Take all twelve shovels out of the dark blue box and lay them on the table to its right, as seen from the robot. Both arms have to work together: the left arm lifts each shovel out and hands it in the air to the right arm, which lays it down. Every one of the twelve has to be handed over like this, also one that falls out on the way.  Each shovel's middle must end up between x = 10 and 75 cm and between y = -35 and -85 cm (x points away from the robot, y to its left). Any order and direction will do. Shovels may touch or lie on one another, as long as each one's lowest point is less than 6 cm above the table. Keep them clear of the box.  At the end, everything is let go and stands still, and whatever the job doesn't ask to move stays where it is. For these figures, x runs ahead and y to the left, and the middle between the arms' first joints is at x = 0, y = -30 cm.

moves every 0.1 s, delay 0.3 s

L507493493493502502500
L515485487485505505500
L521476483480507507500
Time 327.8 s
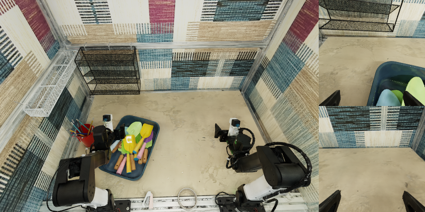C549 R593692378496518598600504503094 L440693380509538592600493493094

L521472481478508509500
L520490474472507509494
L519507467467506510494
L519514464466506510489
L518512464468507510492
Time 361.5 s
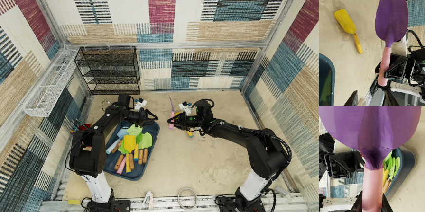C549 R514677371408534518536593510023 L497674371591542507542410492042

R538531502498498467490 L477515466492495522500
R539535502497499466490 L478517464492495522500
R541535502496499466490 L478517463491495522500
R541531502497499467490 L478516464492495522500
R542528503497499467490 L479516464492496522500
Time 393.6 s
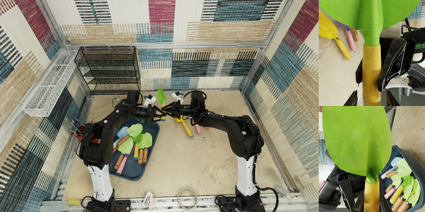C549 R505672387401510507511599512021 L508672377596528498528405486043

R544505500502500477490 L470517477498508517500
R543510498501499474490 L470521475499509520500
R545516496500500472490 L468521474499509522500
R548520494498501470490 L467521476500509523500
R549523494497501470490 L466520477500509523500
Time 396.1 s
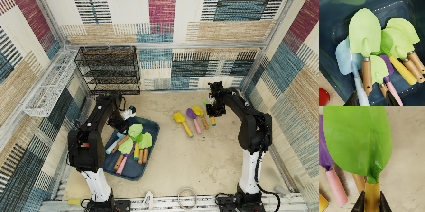C549 R581701397502598519600497503021 L453691363511599496577489437043

R512522493495501496490 L493497491500500505500
R511519493495501497490 L495498490499500503500
R511518494495501497490 L496498489
R511519492495501497490 L496497488
R511520492494501497490 L497497490
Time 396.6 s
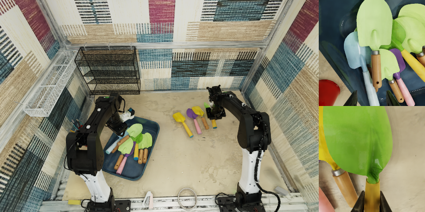C549 R584708397508598518600491503021 L448692363501600499575498434043

R511519491494501497490 L498497492
R510515492494501497490 L499499494
R510512491494502497490 L500501495
R511511491494502497490 L500501497
R510510490494502497490
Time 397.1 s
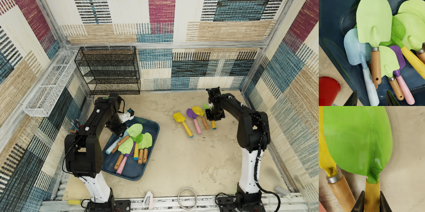C549 R584711397508598519600491503021 L448691361500600500575500434043

R510510490494501497490
R509509490494501497490
R507507491495501498490
R504503493496500499490
R501500496
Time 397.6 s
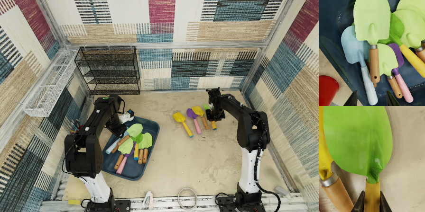C549 R586713397510598517599489503021 L448691360500600498575499434043

hold
hold
R499499502
R499499502
R499499502
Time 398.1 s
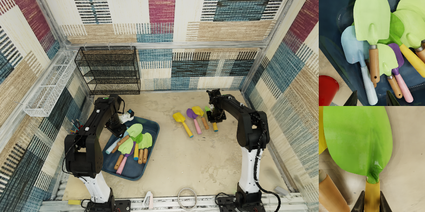C549 R587714395511598513599488502021 L448691360500600498575499434043

R499499502
R499499502
R499499502
R499499502
R499499502
R499499502501500500522 L507513506500497500491
R499499502501500500522 L513525512500494500491
R499499501501500500519 L514530514500492500495
R499498501 L513540514500493500500
R500497501 L508543512501494500500
R500497501 L504537510501495500500
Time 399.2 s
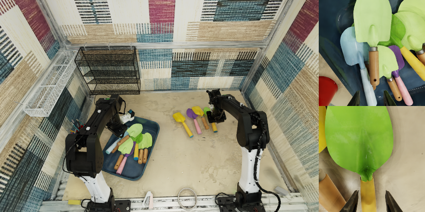C549 R587714395512598513599488503041 L449694361500600498577499436035

R499489499 L503532510502497500500
R498482498 L503528511503498500500
R498483498 L502520509
R499480496 L502514507
R499478494 L502508507
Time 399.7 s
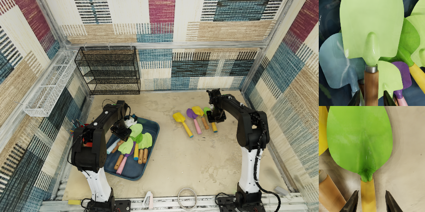C549 R587713395511598514599488503041 L451707362500600496580498440035

R498476493 L502507505
R498475494 L502507503
R497475494 L502507502
R497474495 L502506501
R496473496 L501504500
